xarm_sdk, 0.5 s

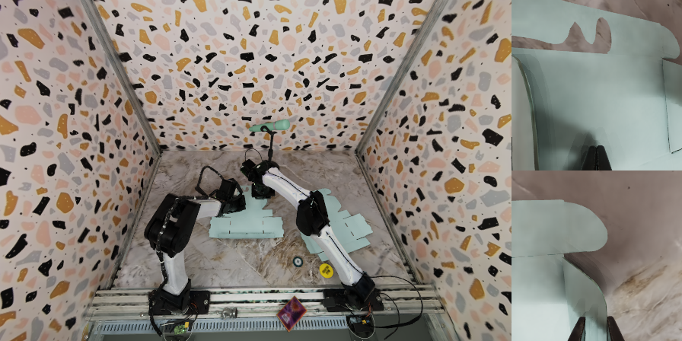R 418 -10 35, 19 -18 -97, -4 -98 17, 16. L 389 99 16, 46 -42 -78, -6 -89 45, 0. Camera -129 63 868, 65 -3 -76, -2 -100 2
right.set_servo_cartesian([417.8, -10.4, 34.7, 169.9, -11.0, -0.6])
right.set_gripper_position(147)
left.set_servo_cartesian([388.5, 98.8, 15.8, 150.1, -26.0, 10.4])
left.set_gripper_position(0)

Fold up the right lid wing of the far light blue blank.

right.set_servo_cartesian([415.2, 9.6, 29.5, 175.8, -10.2, -0.7])
right.set_gripper_position(403)
left.set_servo_cartesian([384.9, 102.0, 7.1, 150.5, -24.0, 10.7])
